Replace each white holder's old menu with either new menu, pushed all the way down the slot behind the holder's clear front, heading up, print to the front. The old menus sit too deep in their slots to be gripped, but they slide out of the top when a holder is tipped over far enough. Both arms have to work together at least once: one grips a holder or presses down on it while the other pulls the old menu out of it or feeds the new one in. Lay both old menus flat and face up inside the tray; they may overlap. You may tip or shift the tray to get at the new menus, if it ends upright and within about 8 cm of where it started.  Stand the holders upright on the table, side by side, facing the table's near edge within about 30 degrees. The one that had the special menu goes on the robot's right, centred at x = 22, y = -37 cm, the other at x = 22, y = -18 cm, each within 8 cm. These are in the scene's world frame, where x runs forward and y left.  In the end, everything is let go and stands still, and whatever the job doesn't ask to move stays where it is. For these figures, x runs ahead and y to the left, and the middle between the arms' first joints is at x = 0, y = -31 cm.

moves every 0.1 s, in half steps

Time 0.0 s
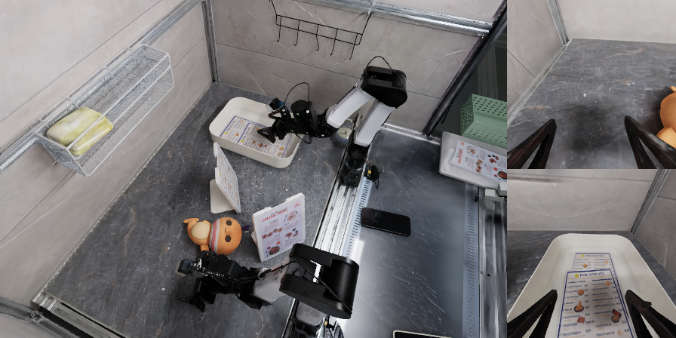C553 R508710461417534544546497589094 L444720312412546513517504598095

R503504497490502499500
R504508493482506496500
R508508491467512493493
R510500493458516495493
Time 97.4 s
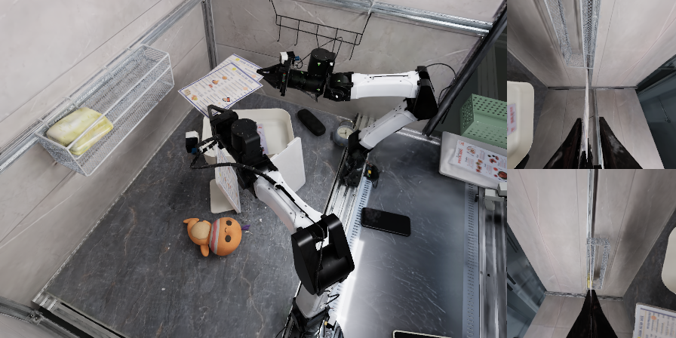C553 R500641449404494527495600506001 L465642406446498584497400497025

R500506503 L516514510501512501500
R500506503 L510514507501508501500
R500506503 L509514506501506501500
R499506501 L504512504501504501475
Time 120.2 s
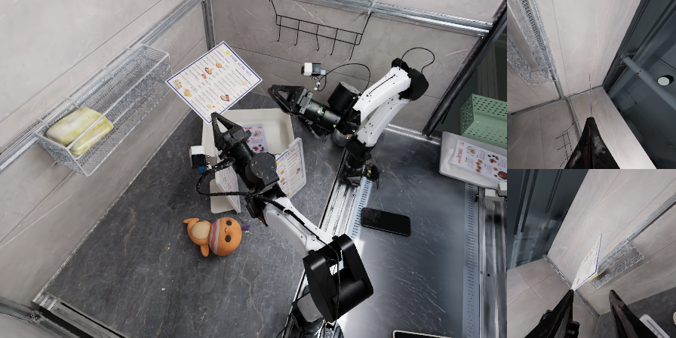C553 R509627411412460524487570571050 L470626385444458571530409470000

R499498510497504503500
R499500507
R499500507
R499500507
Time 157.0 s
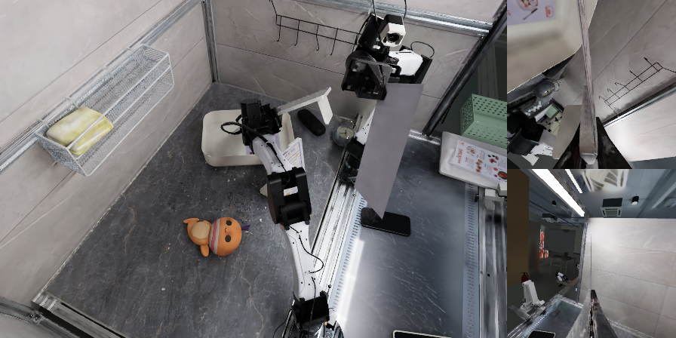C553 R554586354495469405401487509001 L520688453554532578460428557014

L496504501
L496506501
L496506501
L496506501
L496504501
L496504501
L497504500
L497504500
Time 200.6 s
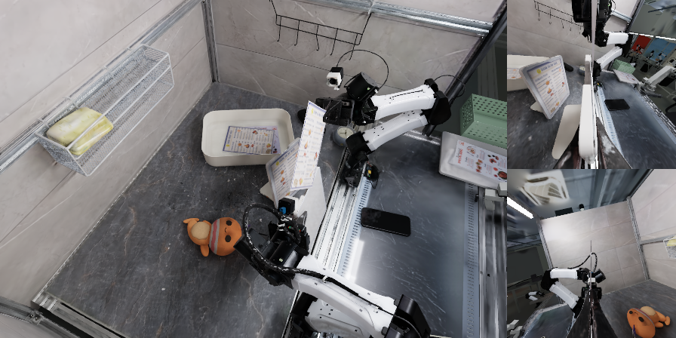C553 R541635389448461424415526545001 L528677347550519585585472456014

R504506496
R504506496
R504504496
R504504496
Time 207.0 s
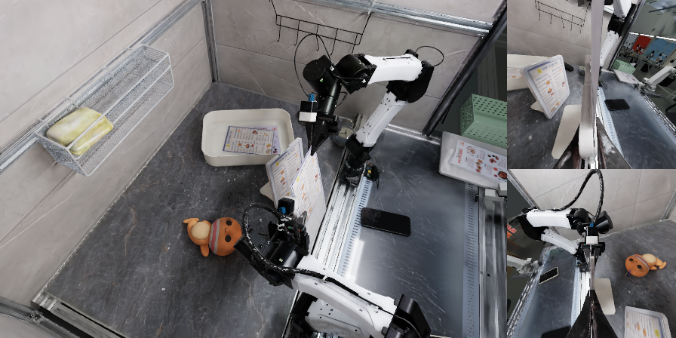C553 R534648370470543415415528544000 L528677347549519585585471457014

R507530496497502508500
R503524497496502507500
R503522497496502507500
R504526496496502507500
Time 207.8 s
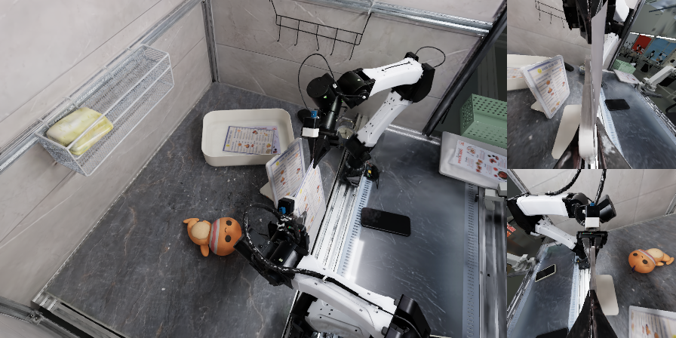C553 R536658369470543415415528544000 L528677347549519585586472457014

R500508500497502506500
R499502499497502506500
R499504499497502506500
R499506499497502506500
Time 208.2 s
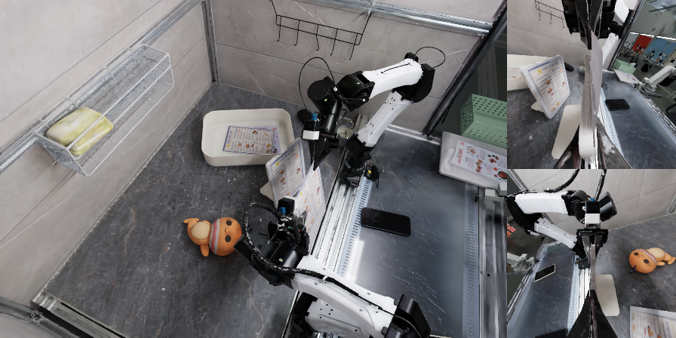C553 R537660369470542414415528544000 L528677347549519585586472457014

R500508500497502506500
R499502501497502506500
R499498501497502506500
R497494500499502504528
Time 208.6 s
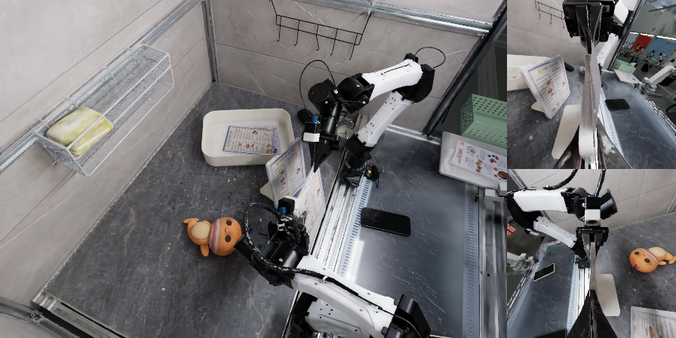C553 R537662369469542415415527544005 L528677347549519585586472457014

R497494500499502504528
R499492501499502504518
R501490499
R503490497496498504500
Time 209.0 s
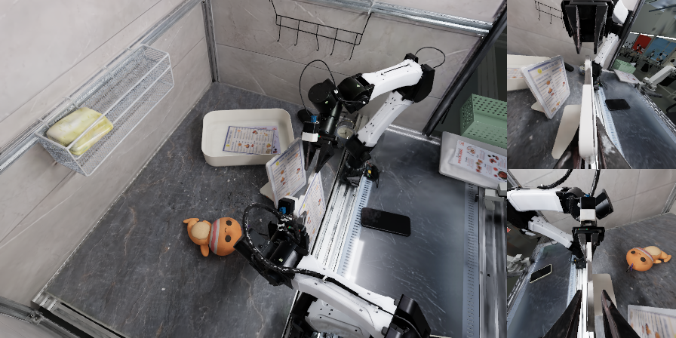C553 R536662369467543416416526547028 L528677347549519585586472457014

R503490497496498504500
R504492499
R504496499
R504498499
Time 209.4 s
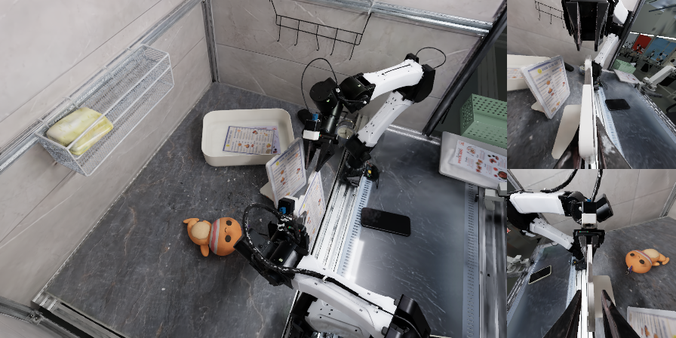C553 R536661369466541415415525546028 L528677347549519585586472457014

R503502497
R503500497
R503500497
hold
hold
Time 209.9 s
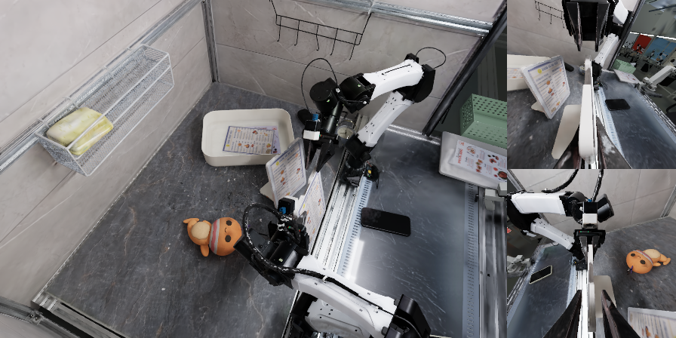C553 R536661369467541415415525546028 L528677347549519585586472457014

hold
hold
R507486518 L490508493499492501490
R516472538 L477516486500484503490
R524454558 L466528478499474504490
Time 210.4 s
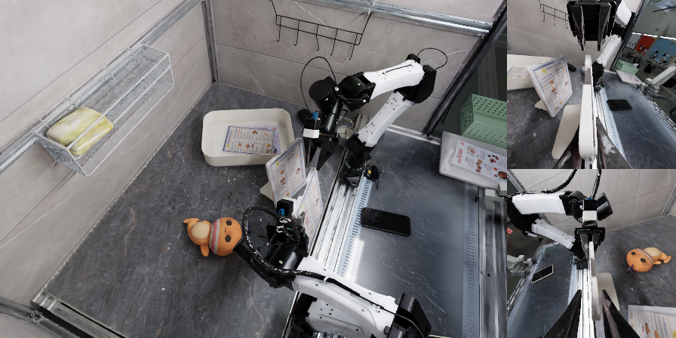C553 R537660372467541415416527546028 L525678346545519587588473461014

R533438569 L462538473499468504490
R538442561501494501500 L469544472499472501490
R544454555503492497500 L465548476497472500490
R545466551503490494500 L457552478497472500490
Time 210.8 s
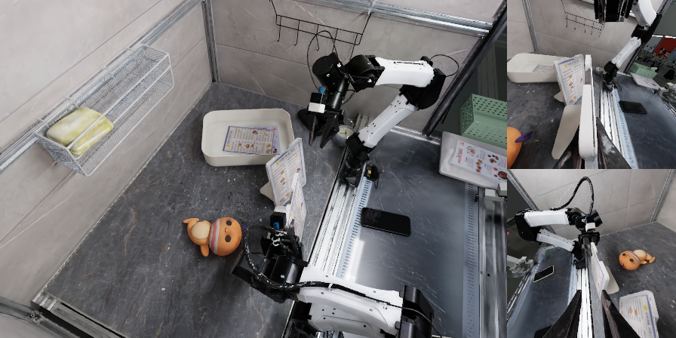C553 R539650381463539415416524548028 L519681342530519593594476475014

R538480535503490494500 L470544485497480500490
R530496515503490494500 L472540497499490501490
R523506503503492492500 L472538509
R516504501501494493500 L468540513
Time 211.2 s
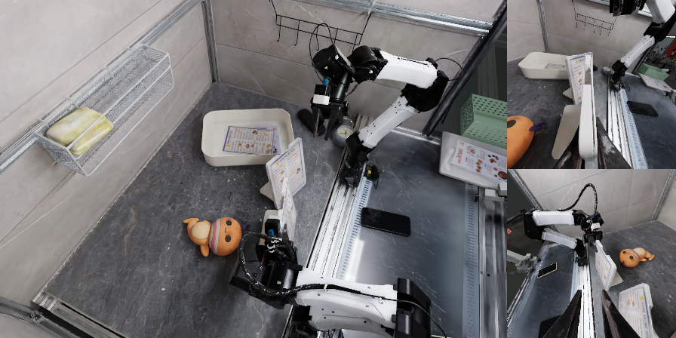C553 R542648386465540415415525546028 L514685341522520596596478482014

R510500501 L472536511
R508498500 L477532509
R506496500 L484530507
L487530507
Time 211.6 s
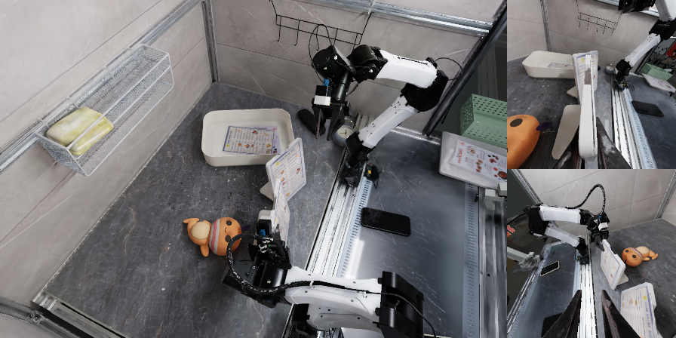C553 R543648385468541414414526545028 L509689343522519596596477483014

L492532506
L496532504
L497534503
L499532501
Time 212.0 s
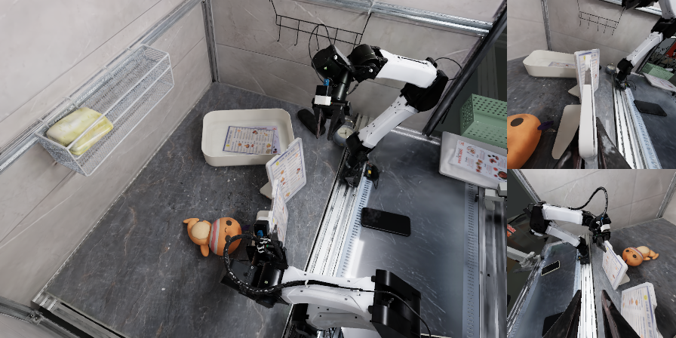C553 R544648385468541414414526544028 L508691343522519596596478483014

L500530500
L503526500
L504522499
L504520499
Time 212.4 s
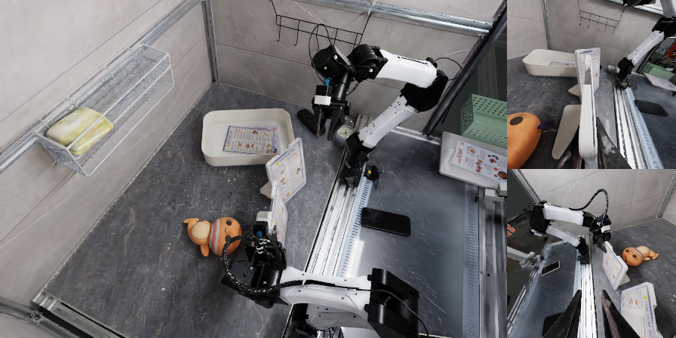C553 R543648386468541414414526544028 L508692343522519596596477483014

L504518499
L504518499
L504518499
L503516500
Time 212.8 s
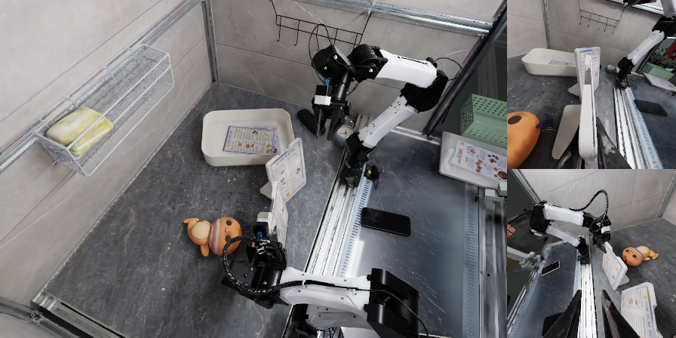C553 R543648386468541414414526544028 L508693343522519596596477483014

L501512499
L500508500
L500506500
L500504500
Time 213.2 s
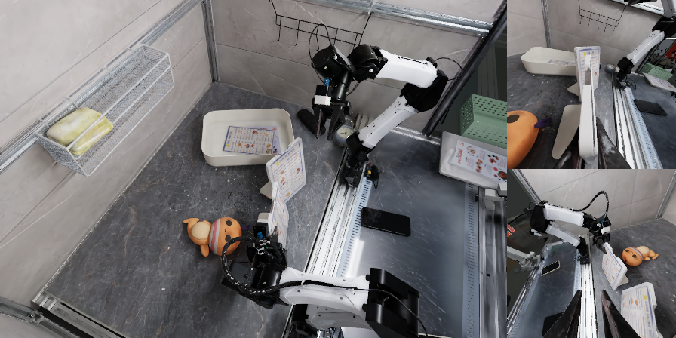C553 R543648386468541414414526544028 L508694343522519596595476483014

L500504500
L500504500
L500504500
L500504500
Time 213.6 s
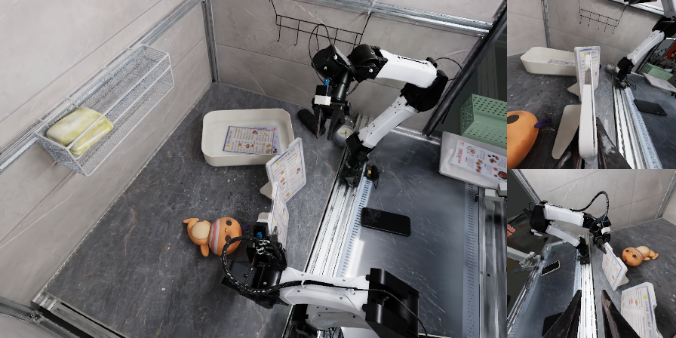C553 R543648386468541414414526544028 L508694343522519596595476483014

L500504500
L499504499
L499504499
L499504499
L499504499
L499504499
hold
L499504499
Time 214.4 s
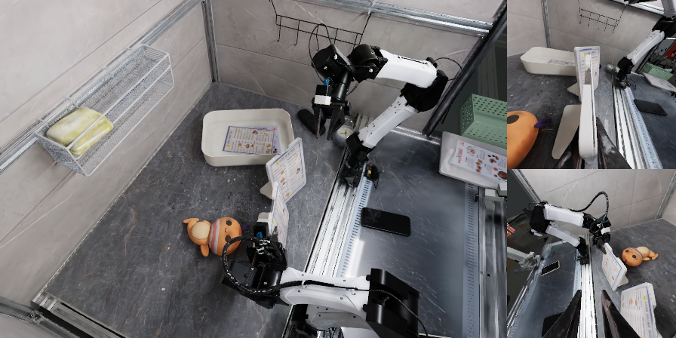C553 R543648386468541414414526544028 L509694343522519596596476483014

L500504500497498500540
L500504500497498500540
L499504499497498500528
L499506499
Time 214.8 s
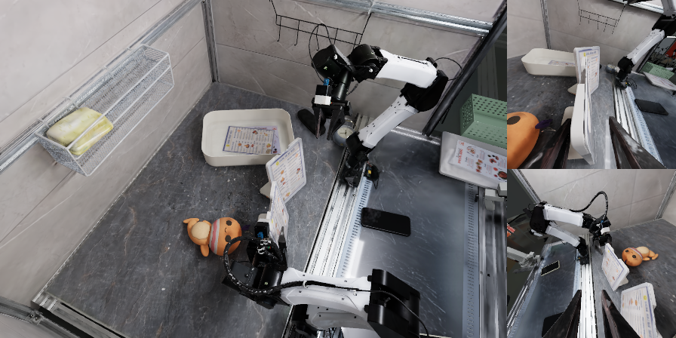C553 R543648386468541414414526544028 L509694343522519596596477483052

L499506499
L499506499
L496488499
L492472497
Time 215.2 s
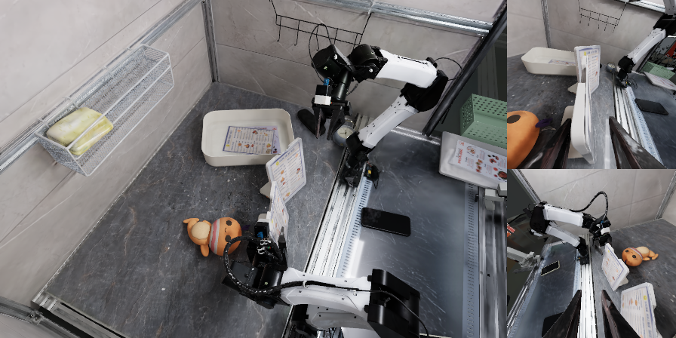C553 R543648386468541414414526544028 L509694343522520596596476483052

L483442497
L476420499
L473410496
L479412493
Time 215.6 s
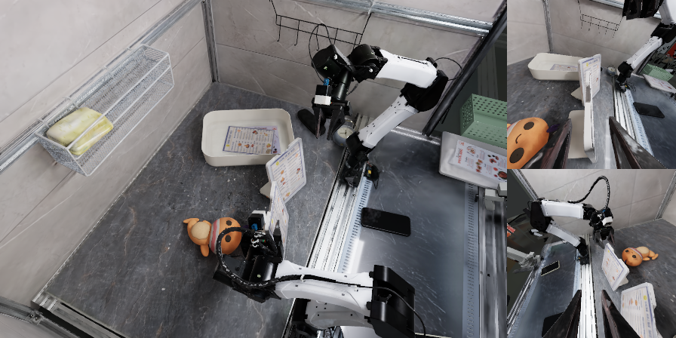C553 R543648386468541414414526544028 L504683343521521595596478483052

L486424492
L491434494
L500458494
L501474496
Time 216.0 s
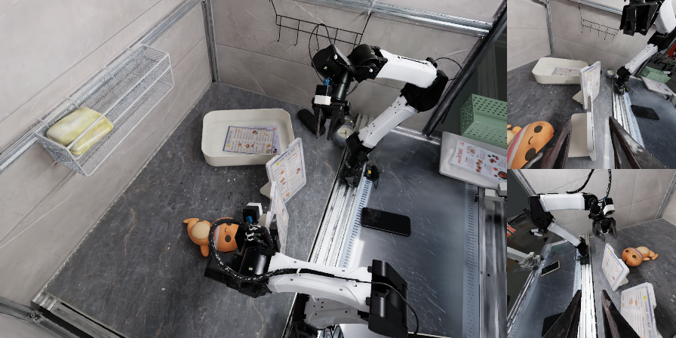C553 R543648386468541414414526544028 L502675343522522595596477483052

L501484496
L499486499
L497484500
L496484499
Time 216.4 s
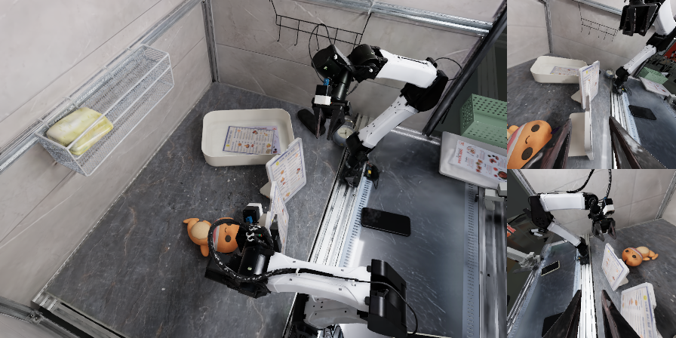C553 R543648386468541414414526544028 L503675343522522595595475483052

L496484499
L497488500
L500494500
hold
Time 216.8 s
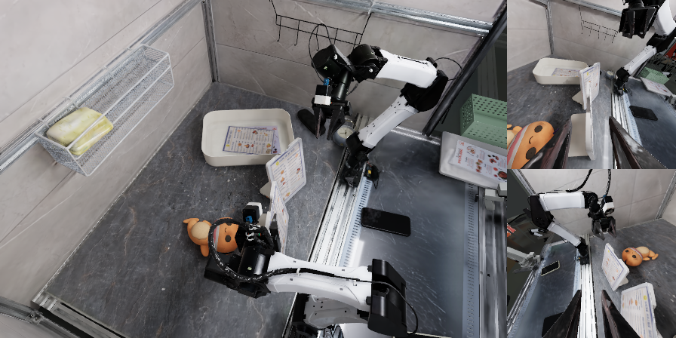C553 R543648386468541414414526544028 L502673342522521595596477483052

hold
hold
hold
hold
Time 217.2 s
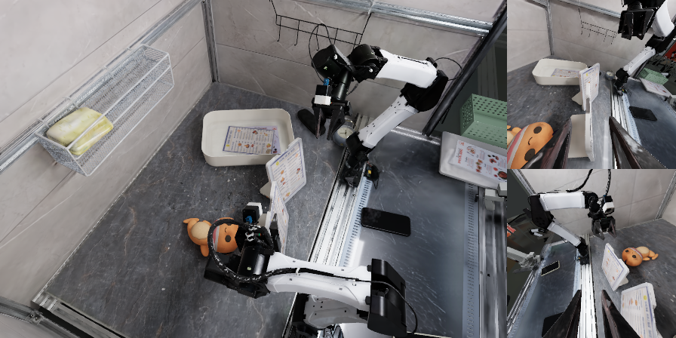C553 R543648386468541414414526544028 L502673342522520595596476483052

hold
hold
hold
hold
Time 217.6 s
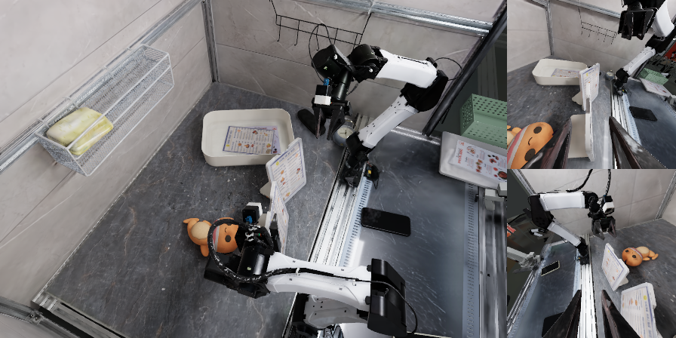C553 R543648386468541414414526544028 L502673342522520595596476483052

hold
hold
hold
hold
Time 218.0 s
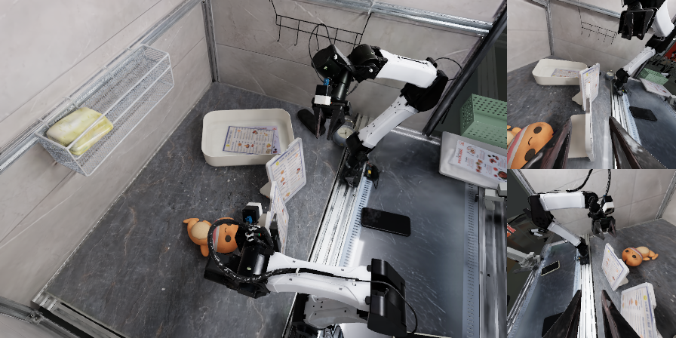C553 R543648386468541414414526544028 L502673342522520595596476483052

hold
hold
hold
hold
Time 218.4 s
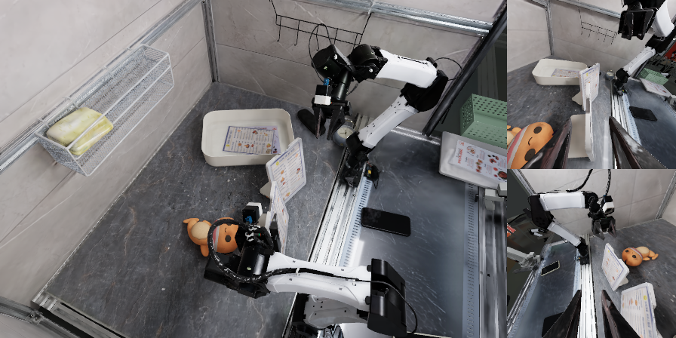C553 R543648386468541414414526544028 L502673342522520595596476483052

done
